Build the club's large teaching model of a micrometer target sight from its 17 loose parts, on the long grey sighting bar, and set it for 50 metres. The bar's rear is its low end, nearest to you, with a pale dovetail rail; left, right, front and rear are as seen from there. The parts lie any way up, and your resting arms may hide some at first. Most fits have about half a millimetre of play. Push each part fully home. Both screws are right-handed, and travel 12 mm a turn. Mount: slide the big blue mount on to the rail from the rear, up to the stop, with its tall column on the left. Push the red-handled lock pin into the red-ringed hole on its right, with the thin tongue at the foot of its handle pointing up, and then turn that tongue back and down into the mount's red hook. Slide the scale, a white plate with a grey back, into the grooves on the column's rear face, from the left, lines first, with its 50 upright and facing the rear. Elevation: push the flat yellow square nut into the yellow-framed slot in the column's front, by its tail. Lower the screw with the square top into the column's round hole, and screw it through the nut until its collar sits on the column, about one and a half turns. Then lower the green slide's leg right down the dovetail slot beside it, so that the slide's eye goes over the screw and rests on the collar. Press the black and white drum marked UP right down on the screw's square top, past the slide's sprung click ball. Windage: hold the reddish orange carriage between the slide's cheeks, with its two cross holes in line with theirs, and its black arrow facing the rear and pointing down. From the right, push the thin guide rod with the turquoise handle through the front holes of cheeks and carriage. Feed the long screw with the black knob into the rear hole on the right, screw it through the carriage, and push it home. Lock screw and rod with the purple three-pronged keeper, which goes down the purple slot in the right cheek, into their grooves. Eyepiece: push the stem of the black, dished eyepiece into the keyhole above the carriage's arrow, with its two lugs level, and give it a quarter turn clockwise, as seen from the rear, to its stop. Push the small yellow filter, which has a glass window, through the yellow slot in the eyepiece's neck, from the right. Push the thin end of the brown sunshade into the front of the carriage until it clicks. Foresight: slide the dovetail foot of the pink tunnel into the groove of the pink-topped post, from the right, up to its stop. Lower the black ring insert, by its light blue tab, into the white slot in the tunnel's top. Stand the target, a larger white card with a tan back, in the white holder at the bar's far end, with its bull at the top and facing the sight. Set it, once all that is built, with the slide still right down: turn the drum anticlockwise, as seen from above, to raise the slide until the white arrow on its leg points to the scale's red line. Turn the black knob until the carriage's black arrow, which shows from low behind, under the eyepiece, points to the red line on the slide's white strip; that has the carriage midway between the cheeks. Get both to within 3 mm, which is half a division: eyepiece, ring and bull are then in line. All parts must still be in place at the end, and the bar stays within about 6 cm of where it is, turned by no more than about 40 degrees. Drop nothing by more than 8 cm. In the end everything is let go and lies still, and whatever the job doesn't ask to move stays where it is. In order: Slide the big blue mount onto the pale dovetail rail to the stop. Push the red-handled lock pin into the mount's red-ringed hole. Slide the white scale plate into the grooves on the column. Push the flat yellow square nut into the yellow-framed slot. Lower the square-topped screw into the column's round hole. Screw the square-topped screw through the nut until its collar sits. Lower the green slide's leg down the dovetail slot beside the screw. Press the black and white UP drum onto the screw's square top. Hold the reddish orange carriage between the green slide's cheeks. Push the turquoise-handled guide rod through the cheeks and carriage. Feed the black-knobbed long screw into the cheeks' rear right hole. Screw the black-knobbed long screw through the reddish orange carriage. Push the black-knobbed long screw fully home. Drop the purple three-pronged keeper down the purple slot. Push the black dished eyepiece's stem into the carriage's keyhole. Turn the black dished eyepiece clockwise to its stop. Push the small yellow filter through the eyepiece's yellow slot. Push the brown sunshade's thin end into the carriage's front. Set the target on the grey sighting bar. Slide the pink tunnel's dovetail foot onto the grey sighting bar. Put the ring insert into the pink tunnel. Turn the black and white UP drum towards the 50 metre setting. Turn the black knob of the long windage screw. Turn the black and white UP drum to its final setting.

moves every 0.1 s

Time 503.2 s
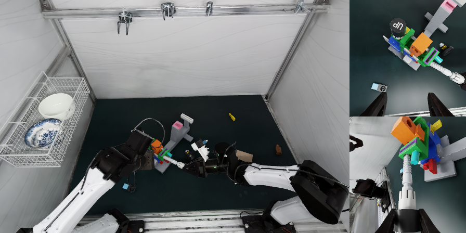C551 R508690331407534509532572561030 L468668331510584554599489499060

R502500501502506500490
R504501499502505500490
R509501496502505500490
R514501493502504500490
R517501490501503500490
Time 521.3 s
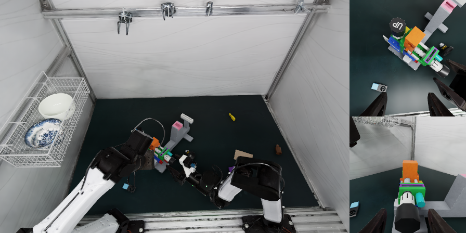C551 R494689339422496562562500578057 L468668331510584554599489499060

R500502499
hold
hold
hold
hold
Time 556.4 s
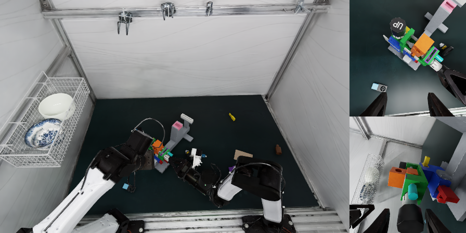C551 R493689340422496563510598518049 L468668331510584554599489499060

R499502501
R498503500
R499503500
R499503500
R500503500
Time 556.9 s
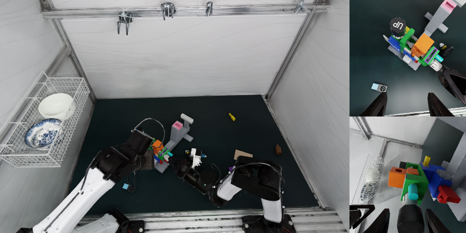C551 R493689340422496562509598518049 L468668331510584554599489499060

R500503500
R500502500
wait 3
R502501499
R504502498
R504502498500500500468
R504502498500500500468
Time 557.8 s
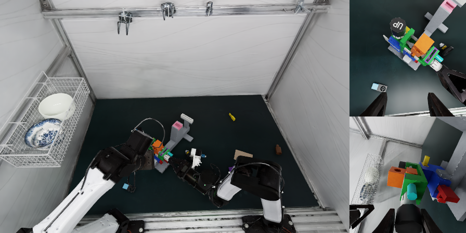C551 R493689340422496562510598518034 L468668331510584554599489499060

R504502498500500500482
R503502498500500500487
R503502498500500500487
R503502499500501500487
R501501501503501497490
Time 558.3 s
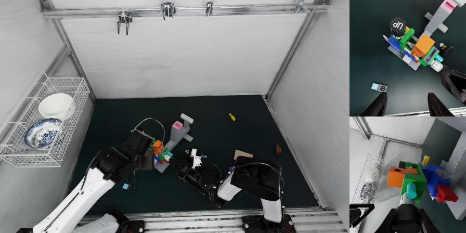C551 R493689340422496562509598518030 L468668331510584554599489499060

R499501503507501494490
R498500505511502491490
R496500505513502488490
R495500506506501494490
R495500506498501501490
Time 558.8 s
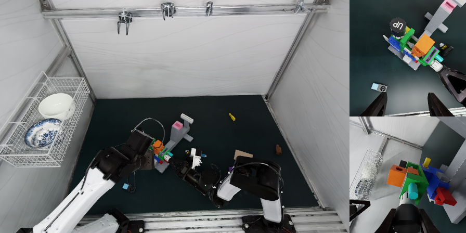C551 R493689340422496562516595526030 L468668331510584554599489499060

R495500506493500505490
R495500506491500507490
R496500505493500505490
R496500505495500503490
R498500503497501501490
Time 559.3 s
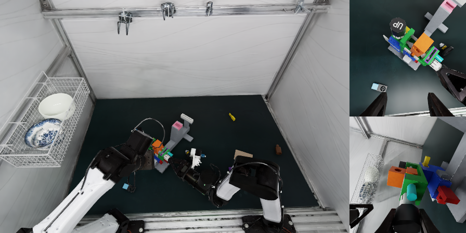C551 R492689340422496562510598519030 L468668331510584554599489499060

R499501502
R500501501
R501501500
hold
hold
R501501501499501499520
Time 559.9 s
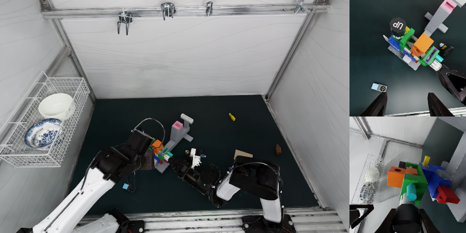C551 R493689340422496562509598518032 L468668331510584554599489499060

R501501501499501499520
R501500501499500499515
hold
R500498501
R500496500
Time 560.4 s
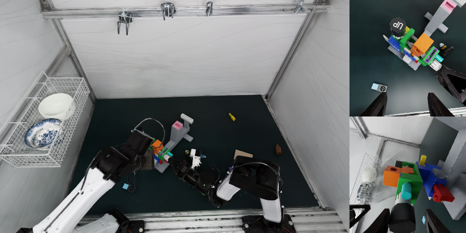C551 R493691340422498562511598517049 L468668331510584554599489499060

R500494500
R500494500
R500496500
hold
hold
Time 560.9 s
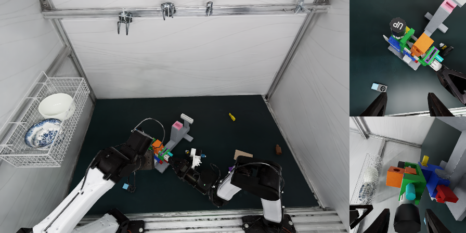C551 R493690340422497562510598517049 L468668331510584554599489499060

hold
R501500499504500498500
R502500498507501495500
R503500496513501490500
R505499495518501486500
R506497495522501484500
R506494494524501484500
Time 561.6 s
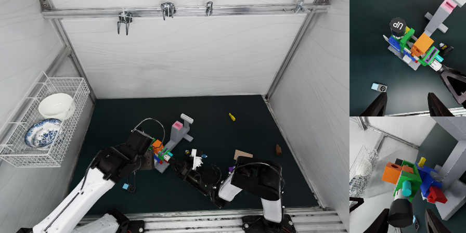C551 R495692339422500562524592531049 L468668331510584554599489499060

R505492495525500484500
R505491495525499483500
R504491495524497483500
R503491496524496483500
R500495495524494482500
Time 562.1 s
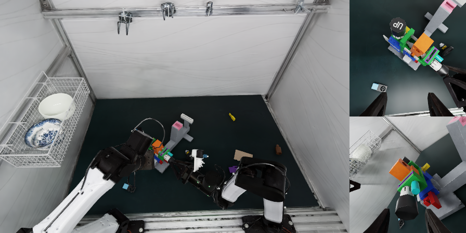C551 R497689338420498560539574554049 L468668331510584554599489499060

R500499496523493480500
R500502495522492479500
R500502494522492479500
R500503494522492479500
R500505494522492479500
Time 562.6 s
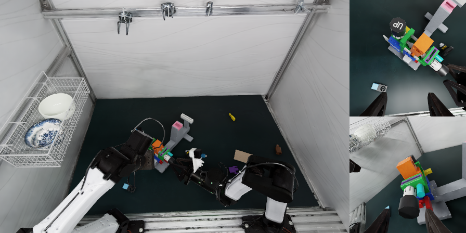C551 R497688337416500555547551572049 L468668331510584554599489499060

R500506494521492478500
R500505494521491478500
R500505494521491479500
R501507494521492479500
R500509494517493481500
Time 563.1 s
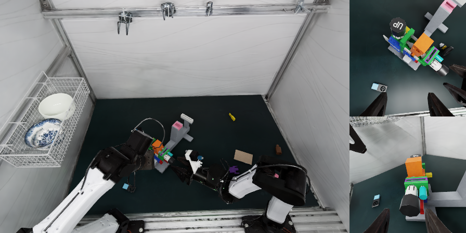C551 R498687336413506549549520585049 L468668331510584554599489499060

R500509495514494484500
R500507497509496489500
R500506499505497493500
R499505499503498496460
R499502499502498498460
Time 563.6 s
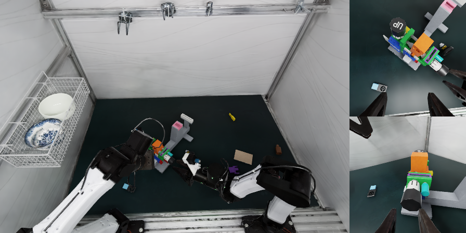C551 R498690335412512546547505588030 L468668331510584554599489499060

R499500499502498499470
R499500499501499499490
hold
hold
hold
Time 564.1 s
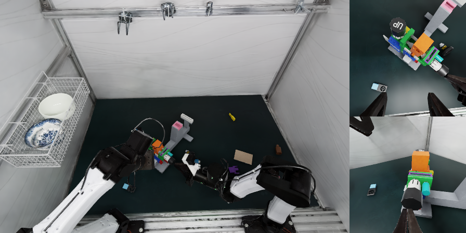C551 R498690335412513545546503589000 L468668331510584554599489499060

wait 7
R497499502
R496500504501499501500
R495499505
R495500505
R496501505
R496502505500500500500
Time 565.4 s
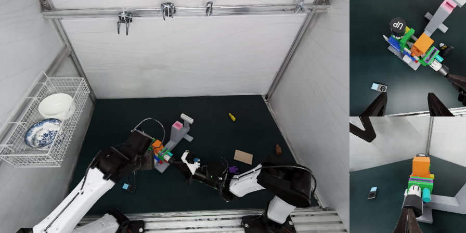C551 R497688335411510544545503589000 L468668331510584554599489499060

R497503505500501500500
R497503505
R498503506500501500500
R498503506
R498503507500502500500
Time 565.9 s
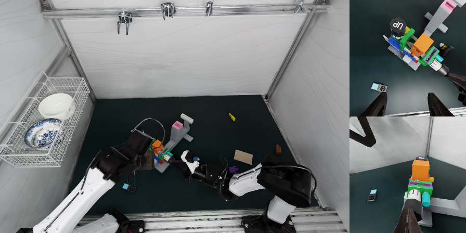C551 R496686336411509545545503589000 L468668331510584554599489499060

R497503507
R497503507501502500500
R497503508
R498504508
R498502508500502500500
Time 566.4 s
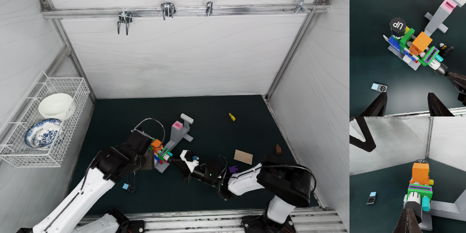C551 R495685336411508545545502589000 L468668331510584554599489499060

R499504508
R499504508
R499504507
R499504507
R499504507
R499505507
R500505507
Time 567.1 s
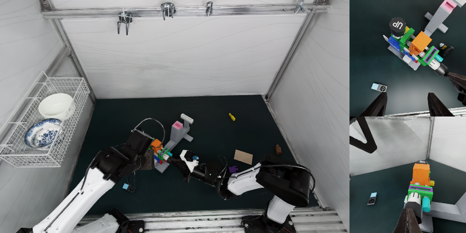C551 R495684336410507544544502590000 L468668331510584554599489499060

R500505507
R500505507500503499500
R500505507500503499500
R501505507500503499500
R501505507499503499500
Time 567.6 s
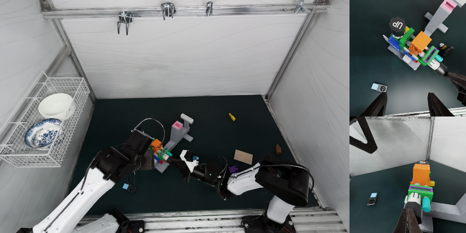C551 R495684336410506544544502590000 L468668331510584554599489499060

R501505507499503499500
R502505505499503499500
R504505504499503499500
R505505502499503499500
R506505501499503499500
R508507498498503497500
R509508496497502495500
R512510499496502494500
R514511500496502494500
R516513504497501495500
R517515507497501496500
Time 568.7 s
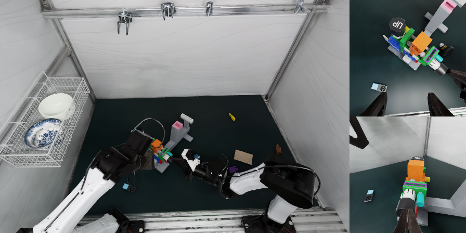C551 R498686339412511547547503588000 L468668331510584554599489499060

R516513507498500497500
R514512505498498498500
R509510499499497498500
R505509495499497499500
R498507495499497499500
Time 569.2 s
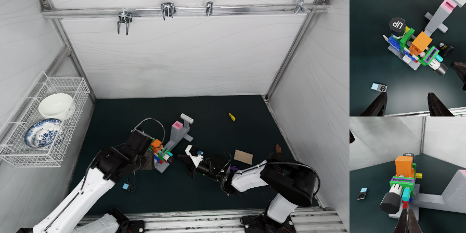C551 R501687343413512548548503588000 L468668331510584554599489499060

R495506498
R495506498
R493503500
R493503501
R492503502
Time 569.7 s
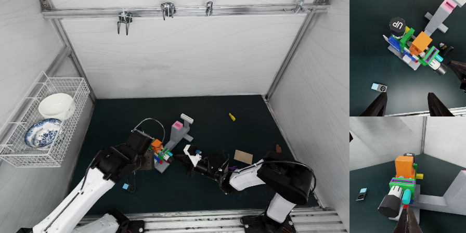C551 R499688344413512547548503588000 L468668331510584554599489499060

R492504502
R492505502
R493506501
R495508500
R498508498
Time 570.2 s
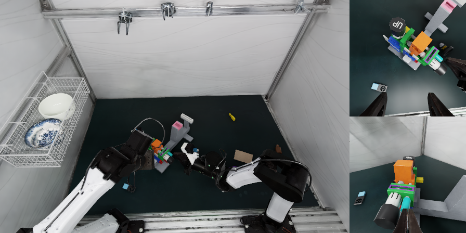C551 R497687346412511547548503588000 L468668331510584554599489499060

R499508497
R499507497
R499507497
R499507497
R499506497
R500505497
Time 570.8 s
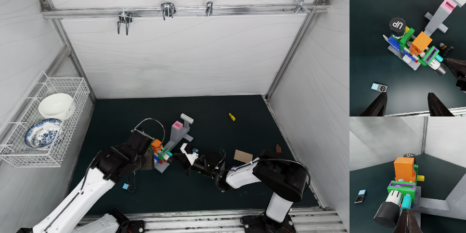C551 R497688345412513546547503588000 L468668331510584554599489499060

R500503498
R500502498
R500501498
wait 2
R500502501501499500500
R498503501
R497503502
R496499503502499502500
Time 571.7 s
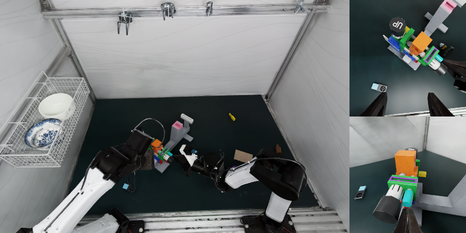C551 R496691345412516545546504589000 L468668331510584554599489499060

R496493504503499503500
R495490505503499504500
R495487506503500504500
R495486506503500504500
R497488506503501504500
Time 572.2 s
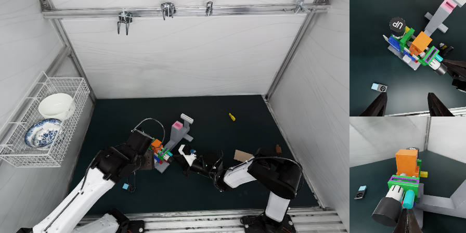C551 R495692345411515544545503589000 L468668331510584554599489499060

R498490505503501503500
R498491504503501503500
R498490504503501503500
R498490505502501503500
R499491504502501503500
R500493504502501503500
R500493503502500502500
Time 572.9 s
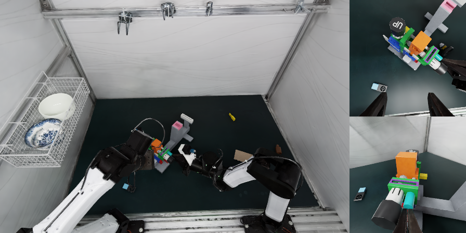C551 R495691346411514544545503589000 L468668331510584554599489499060

R500494502
R499494502
R499495501
R499495500
R499496500
R499496500
R499496500
R499496500
R499496500
R499496500
R499497500
R499497500
R499497500
R499497500
R499497500
R500497500
R500498500
R500498500
R500498500
R500498500
R500498500
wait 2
R500498500
hold
R501498498
R502498498
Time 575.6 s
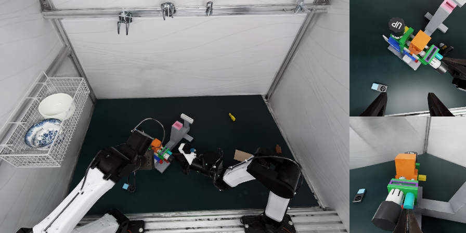C551 R495690346411513544545502589000 L468668331510584554599489499060

R503499497
R504501496
R506504495
R508507494
R512512493497501497500
